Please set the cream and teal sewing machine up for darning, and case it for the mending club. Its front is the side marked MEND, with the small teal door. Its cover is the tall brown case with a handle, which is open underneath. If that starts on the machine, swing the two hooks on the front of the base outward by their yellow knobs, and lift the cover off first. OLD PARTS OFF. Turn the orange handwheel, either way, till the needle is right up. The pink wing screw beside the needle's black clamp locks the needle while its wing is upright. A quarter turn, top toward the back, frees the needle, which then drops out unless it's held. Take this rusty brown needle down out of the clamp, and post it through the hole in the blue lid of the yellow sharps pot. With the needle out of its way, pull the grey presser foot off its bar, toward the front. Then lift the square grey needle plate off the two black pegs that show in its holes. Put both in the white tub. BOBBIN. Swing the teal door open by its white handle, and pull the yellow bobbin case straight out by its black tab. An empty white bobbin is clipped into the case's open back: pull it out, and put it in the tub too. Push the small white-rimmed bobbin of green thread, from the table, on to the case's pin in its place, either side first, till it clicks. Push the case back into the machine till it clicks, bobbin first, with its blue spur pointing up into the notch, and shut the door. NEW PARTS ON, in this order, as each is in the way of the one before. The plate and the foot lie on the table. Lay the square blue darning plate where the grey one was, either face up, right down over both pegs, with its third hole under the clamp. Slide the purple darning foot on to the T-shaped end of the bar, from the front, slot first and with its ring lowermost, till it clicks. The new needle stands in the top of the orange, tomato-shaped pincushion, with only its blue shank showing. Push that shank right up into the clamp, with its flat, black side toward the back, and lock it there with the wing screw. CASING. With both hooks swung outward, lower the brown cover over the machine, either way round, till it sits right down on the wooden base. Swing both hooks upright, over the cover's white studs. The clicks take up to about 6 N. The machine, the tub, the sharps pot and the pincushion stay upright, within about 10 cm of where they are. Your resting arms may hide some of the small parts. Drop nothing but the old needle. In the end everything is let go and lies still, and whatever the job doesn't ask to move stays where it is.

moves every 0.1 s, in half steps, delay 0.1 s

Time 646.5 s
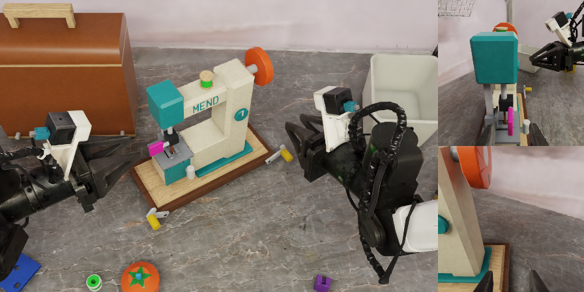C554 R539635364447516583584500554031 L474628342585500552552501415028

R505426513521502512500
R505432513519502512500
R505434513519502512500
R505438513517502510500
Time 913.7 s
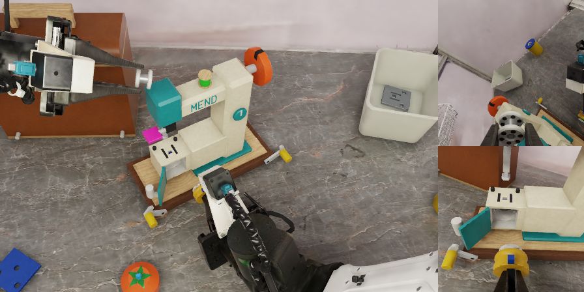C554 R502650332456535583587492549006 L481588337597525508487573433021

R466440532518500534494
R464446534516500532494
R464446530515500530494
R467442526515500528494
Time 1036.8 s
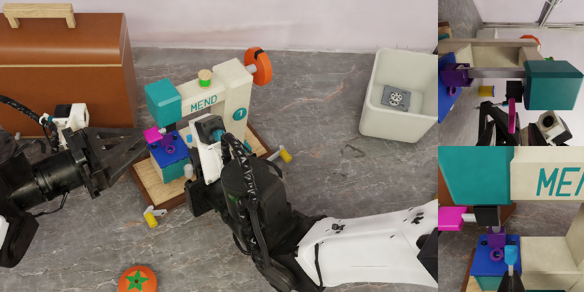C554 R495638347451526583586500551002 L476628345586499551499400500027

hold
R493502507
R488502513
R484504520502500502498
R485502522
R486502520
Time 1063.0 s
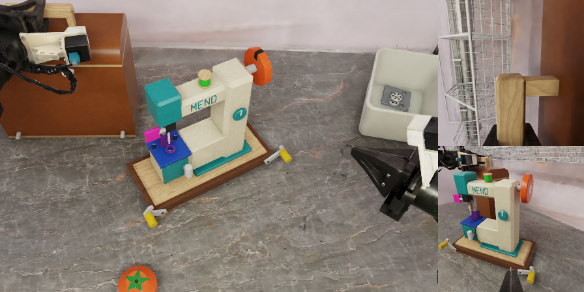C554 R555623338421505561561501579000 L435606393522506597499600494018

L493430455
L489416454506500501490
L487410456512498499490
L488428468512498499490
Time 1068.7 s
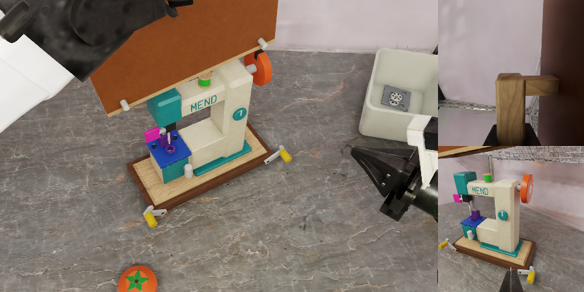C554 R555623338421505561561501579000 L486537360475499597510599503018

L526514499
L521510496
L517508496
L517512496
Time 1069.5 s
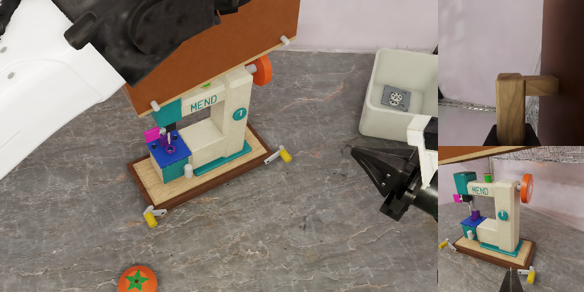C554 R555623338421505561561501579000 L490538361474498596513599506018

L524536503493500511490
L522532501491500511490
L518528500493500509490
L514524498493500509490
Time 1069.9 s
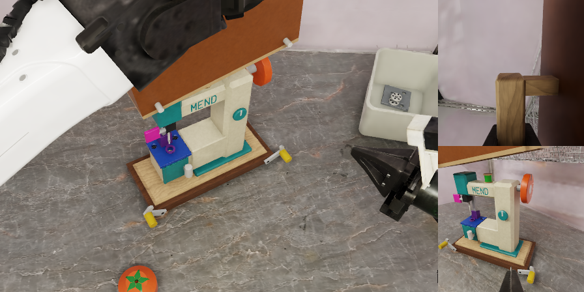C554 R555623338421505561561501579000 L492540362474498596512599505018

L511518495493500507490
L509518495493500507490
L509518495493500507490
L509518495493500507490
L506516499493500507490
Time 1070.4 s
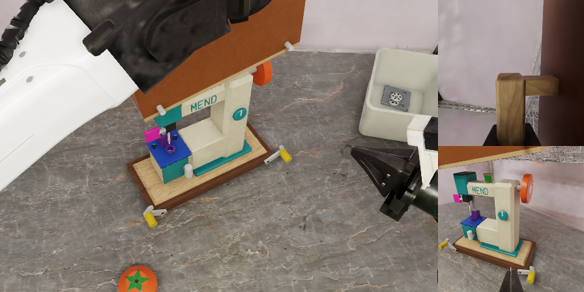C554 R555623338421505561561501579000 L493541361474499597510599504018

L504514500495500505490
L502510502
hold
hold
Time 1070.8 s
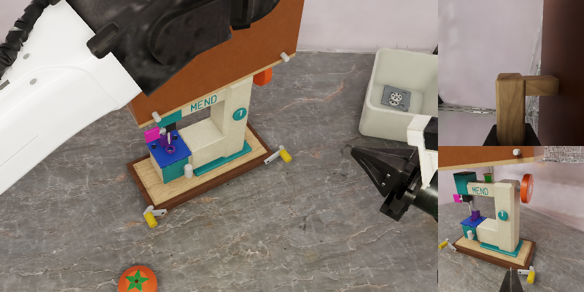C554 R555623338421505561561501579000 L493542361474500597509600502018

hold
L506510503500498502490
L513516508498498504490
L519520508498498504490
L525520511498500504490
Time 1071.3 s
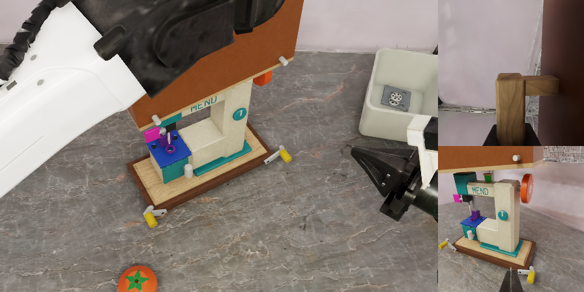C554 R555623338421505561561501579000 L496546363473502596506600500018

L523518507500500504490
L518512504
L512510501502500500490
L512514503
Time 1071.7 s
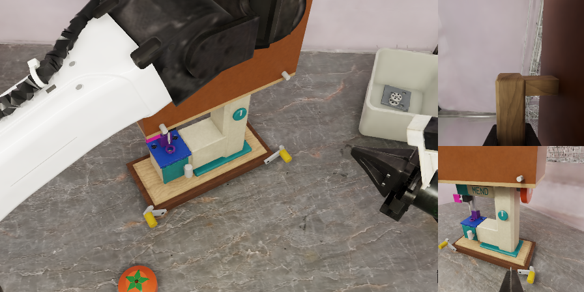C554 R555623338421505561561501579000 L499551364474503596503600498018

L510520503
L508524501
L502526496
L495516491507500495490
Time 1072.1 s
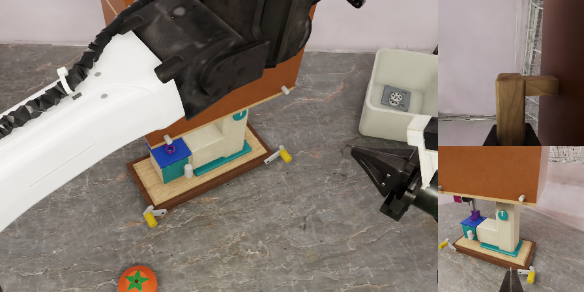C554 R555623338421505561561501579000 L502561366474505596499600495018

L486506484511500489490
L476494479514498486490
L473486477516498482490
L472482479516498482490
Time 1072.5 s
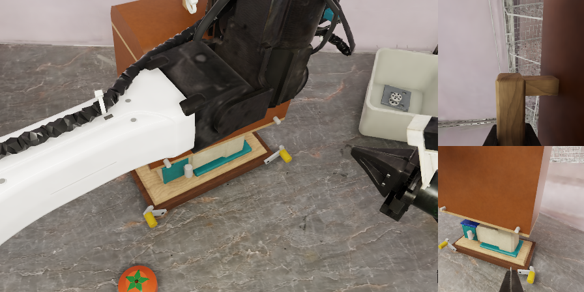C554 R555623338421505561561501579000 L503574366474506596496600493018

L476468481514498484490
L478470481514498486490
L480470484512498485490
L480480484511498489490
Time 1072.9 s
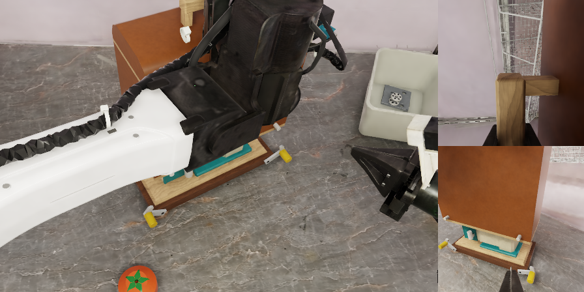C554 R555623338421505561561501579000 L503579365474505596498600495018

L480474484509498489490
L480470484509500491490
L480462484509500491490
L480460484509500491490
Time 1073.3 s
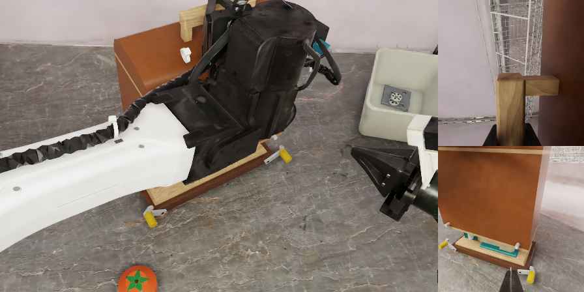C554 R555623338421505561561501579000 L503583365474505596497600494018

L482460486509500491490
L484462486509500493490
L484466486507500493490
L484460486507500493490
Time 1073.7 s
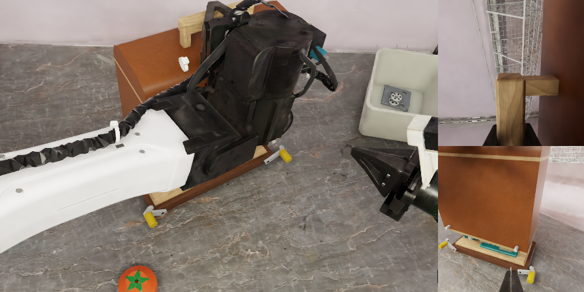C554 R555623338421505561561501579000 L502586365474505596496600494018

L484454486507500493490
L484452486509500491490
L484452486509500491490
L484452486509500491490
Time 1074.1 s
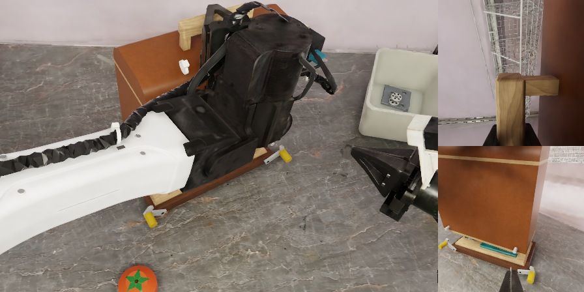C554 R555623338421505561561501579000 L502586365474505596496600494018

L483450488507500493490
L485452488507498493490
L489466493505498495490
L496484498
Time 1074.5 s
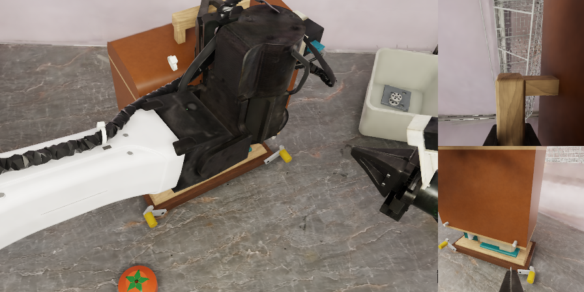C554 R555623338421505561561501579000 L500580363474503596500600497018

hold
L504502502
L504502502
L504502502
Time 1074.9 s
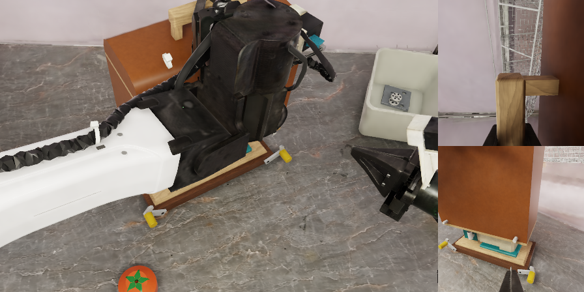C554 R555623338421505561561501579000 L500579363473503596500600497018

L504504502
L504506502
L506510503
L504510502
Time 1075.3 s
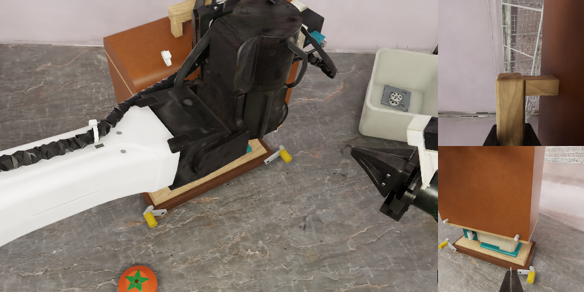C554 R555623338421505561561501579000 L500578363473502596501600498018

L504510502
L504512502
L504512502
L504510502
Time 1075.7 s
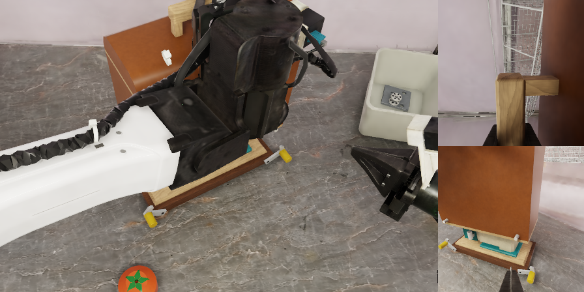C554 R555623338421505561561501579000 L500578363473502596501600498018

L504510502
L504508502
L502506502
hold
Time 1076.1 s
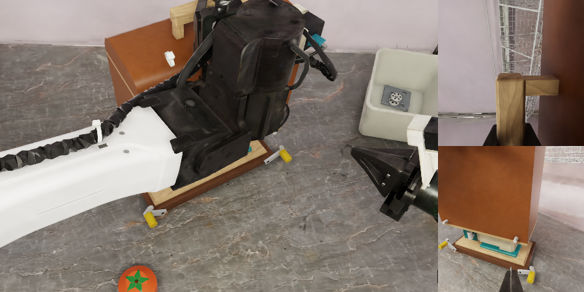C554 R555623338421505561561501579000 L500580363473503596499600497018

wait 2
L498508500502500496490
L498520500505500495490
L498534500505500495490
L498546500
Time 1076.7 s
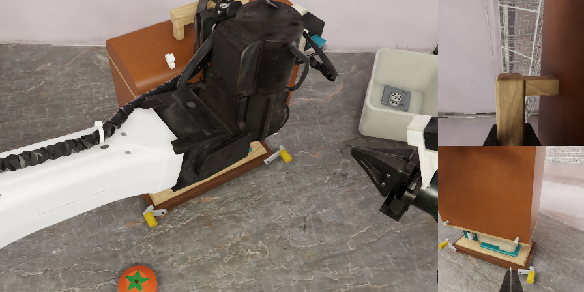C554 R555623338421505561561501579000 L500581363473502596501600498018

L498546502
L497544506
L493542509
L490540513
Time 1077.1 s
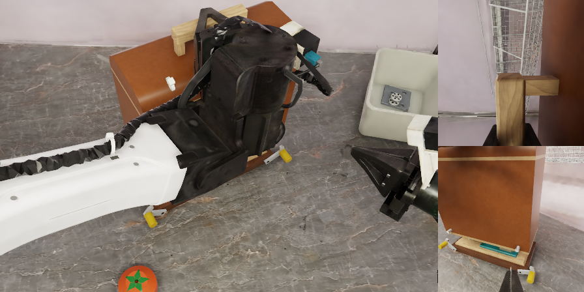C554 R555623338421505561561501579000 L500587363473502596501600498018

L491530511
L491528511
L491528509
L493528507
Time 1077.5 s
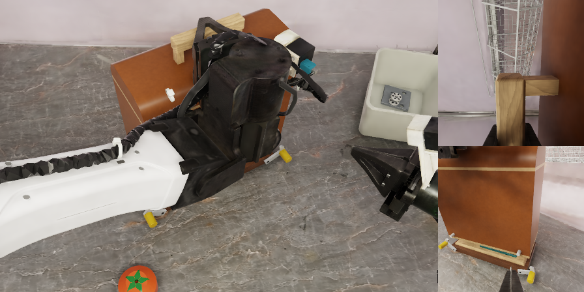C554 R555623338421505561561501579000 L500591364473502596502600499018

L493530507500502502490
L493530507498500504490
L493530507
L493532507
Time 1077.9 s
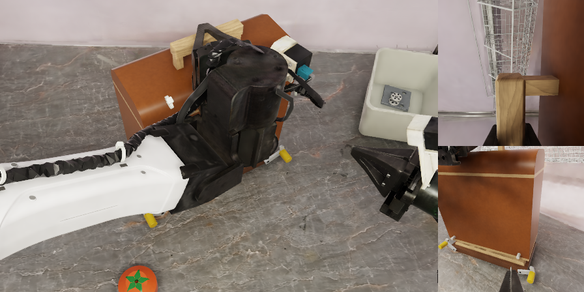C554 R555623338421505561561501579000 L500593364473502596502600498018

L493530507
L493524507
L493518505
L491514505
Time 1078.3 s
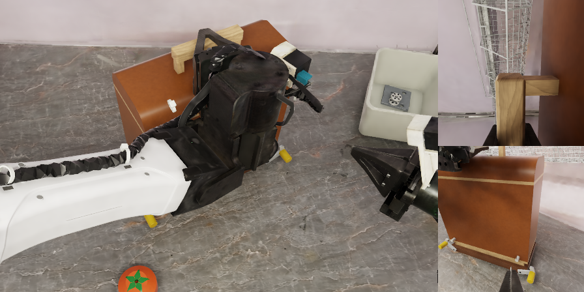C554 R555623338421505561561501579000 L500595364473503596501600497018

L491514505
L491514505
L493512505
L496504504
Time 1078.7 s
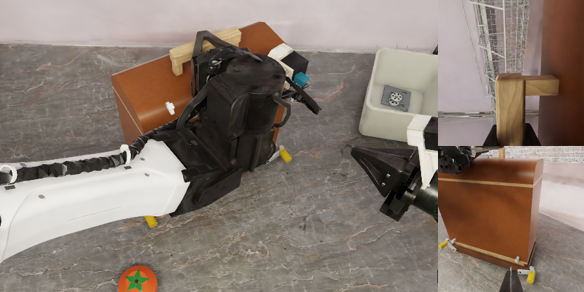C554 R555623338421505561561501579000 L499596364472503596501600497018

L500500500
hold
hold
hold
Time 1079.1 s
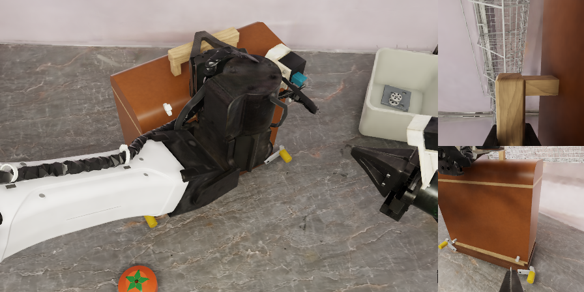C554 R555623338421505561561501579000 L499597365473503596501600498018

hold
L500502498
L498506498
L498510498
L498512500
L500512500
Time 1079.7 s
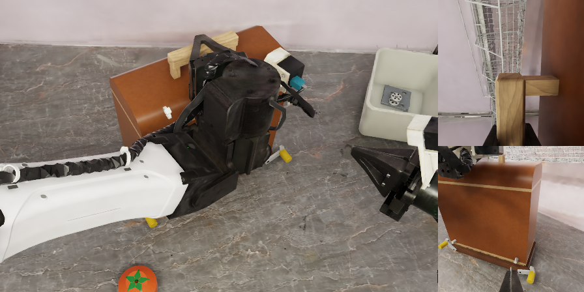C554 R555623338421505561561501579000 L498598364473503596500600497018

L500512500
L500516500
L500520502
L502518502
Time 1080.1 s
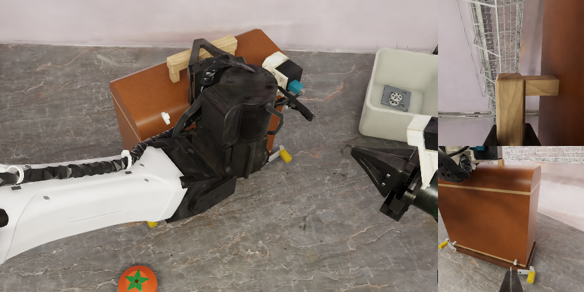C554 R555623338421505561561501579000 L498600364473503596501600497018

L502512502
L502508502
L502508502
L502508502
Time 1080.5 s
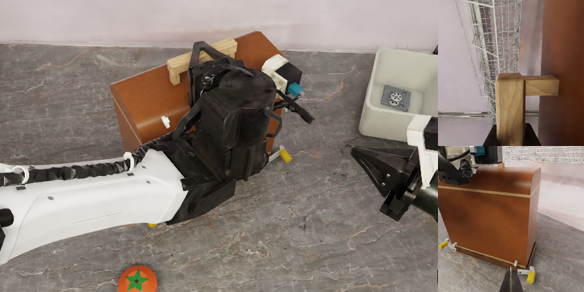C554 R555623338421505561561501579000 L498600364473502596501600498018

L500508502
L500508502
L500508502
L500508502
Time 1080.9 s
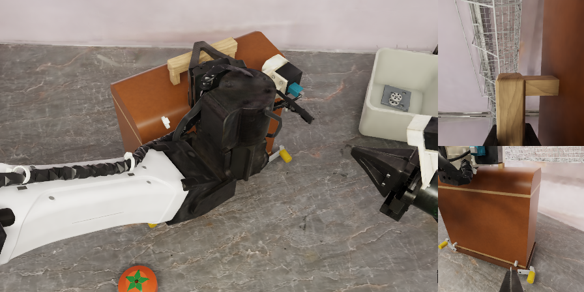C554 R555623338421505561561501579000 L498600364473502596501600498018

L500508500
L500508500
L502506500
L502506500
L502506500
L502506500
L500510500493500505514
L498516500487500509512
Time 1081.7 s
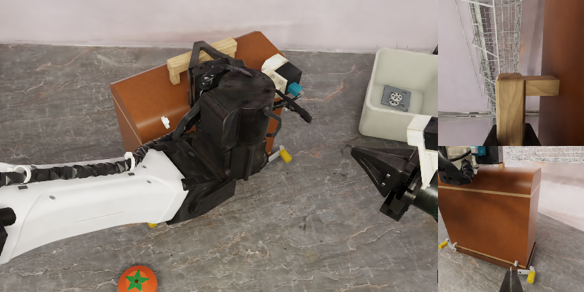C554 R555623338421505561561501579000 L498601364473502596502600498020

L500506500488500503510
L498502500488500501500
L500502500490502503500
L498502498491502505500
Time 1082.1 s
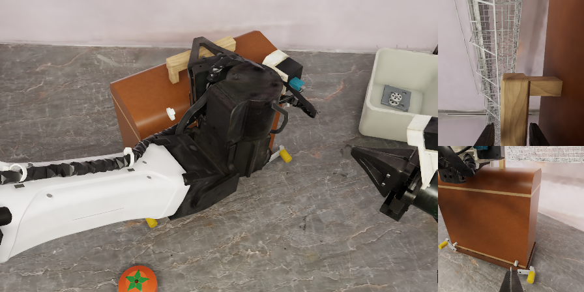C554 R555623338421505561561501579000 L498600365471505596506600497029

R503522510488508501540 L498500498493504507500
R508542521476518501540 L498500498493504509500
R507560523464526502540 L500500486493502511500
R502570518458528499531 L501500476493502511500
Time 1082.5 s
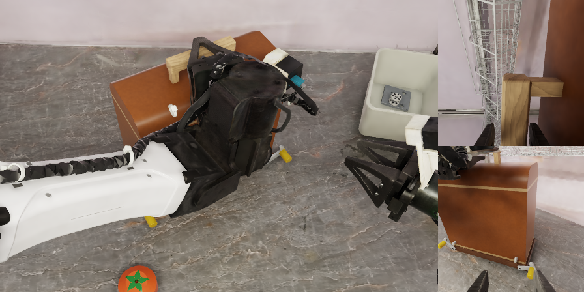C554 R556627340425509565566508575046 L498600365471505596506600497029

R502576518456530499524 L502502464493500511500
R506578521456530497509 L501502458493500511500
R504568519460532495500 L502498448492498513500
R500560516462534494500 L499492443492496513500
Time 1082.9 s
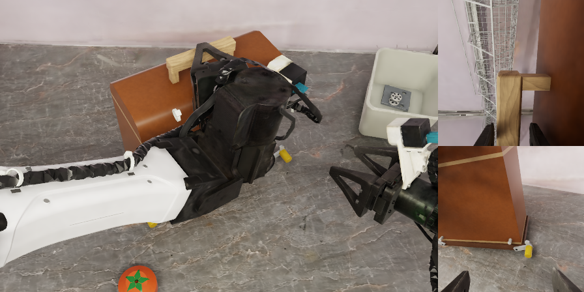C554 R555637343433524570574521563069 L500602361473506596505600495029

R483550522466532496500 L499478437495496511500
R474544531470530498500 L500470430497494512500
R467540544478526501500 L497456439499494508500
R467540559483522504500 L491436453504494500500
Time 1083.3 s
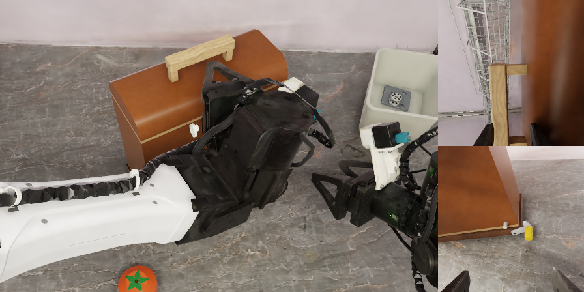C554 R549647344441539571581530551069 L504603353474508596500600492030

R473532561491518505500 L460416465503504494500
R475514561499516506500 L431402472499516490500
R482492552507512505500 L428406476499520488500
R481486546511508505500 L418420476499520490500
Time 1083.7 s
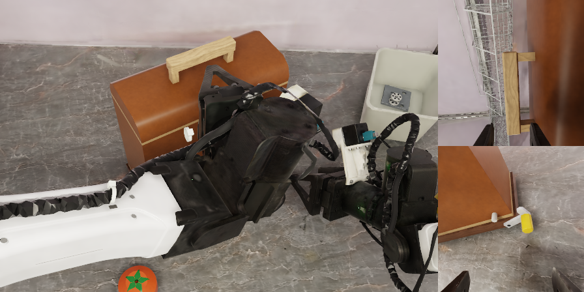C554 R545657350445547569583537542069 L498595349479510597502600491030

R481490544513506506500 L422448477497520494500
R477496542511504505500 L424472475494520501500
R473504539510502503500 L421474473494520501500
R472506537508500503500 L417470472496520498500
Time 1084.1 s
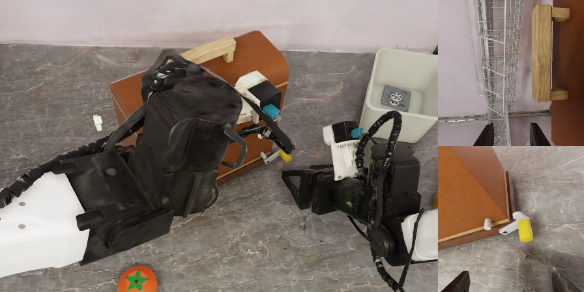C554 R542661353445548569583538540069 L486590346488513598505599488030

R478496534510500503500 L438472477498514498500
R487486525512502503500 L445472488500510498500
R491476521514502504500 L450478498502506498500
R492474519514502502500 L458488499
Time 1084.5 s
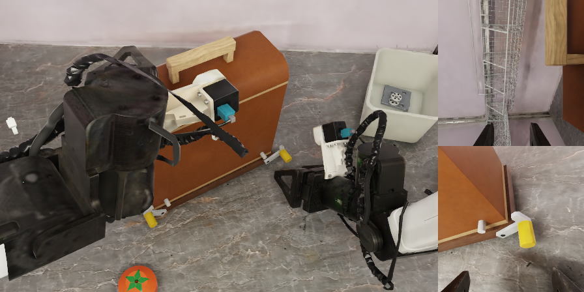C554 R540663355445548568583539540069 L477588345493515599508599486030

R492478517512500501500 L457482505502498500500
R492478515512500501500 L465474508504496498500
R494480513510500501500 L460474511504492498500
R497486510508500501500 L460472511506492499500
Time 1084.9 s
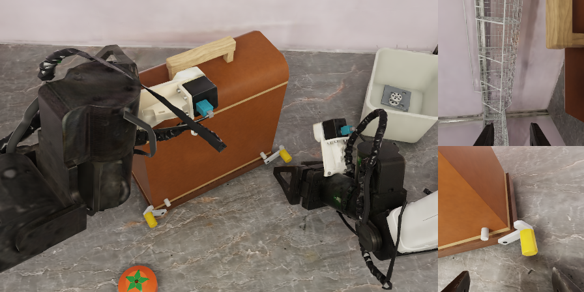C554 R540661357445545570583537541069 L471590347490516598508599485030

R497494506 L471472505506494499500
L476474501504496500500
L480474502504496500500
L475476503504496500500
